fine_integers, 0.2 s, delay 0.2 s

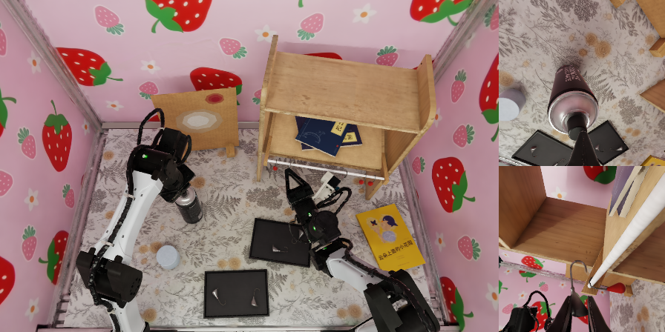R 415 -113 258, 92 37 11, 17 -13 -98, 17. L 395 191 217, 20 -6 -98, 71 -68 19, 0. Camera 0 0 1085, 47 0 -88, -1 -100 0
41461,-11312,25784,-13736,7452,-11067,1744,39466,19096,21653,27524,11880,2398,0

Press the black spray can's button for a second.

42178,-12178,25383,-13497,7606,-11167,0,39458,19086,21647,27522,11878,2389,0
